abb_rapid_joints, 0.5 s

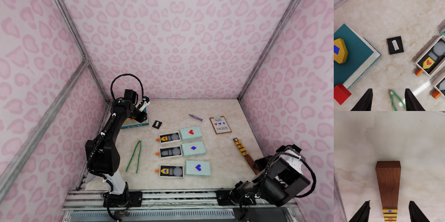R joints -56 78 47 -55 -11 109, 153 -473 59, 20 5 -98, -26 97 0, 52. L joints -7 101 95 -58 13 26, 416 215 195, 38 -27 -88, -59 -81 0, 44. Camera -112 66 893, 64 0 -77, -1 -100 0
T_ROB_R: MoveAbsJ [-56.3,77.8,46.8,-54.6,-11.5,109.0], vmax, fine, tool0;
T_ROB_R: g_MoveTo 51.8;
T_ROB_L: MoveAbsJ [-7.0,100.7,94.8,-58.1,13.4,26.1], vmax, fine, tool0;
T_ROB_L: g_MoveTo 44.2;

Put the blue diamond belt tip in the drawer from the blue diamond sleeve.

T_ROB_R: g_MoveTo 51.3;
T_ROB_L: MoveAbsJ [-3.5,110.5,106.7,-52.8,9.5,14.9], vmax, fine, tool0;
T_ROB_L: g_MoveTo 45.4;
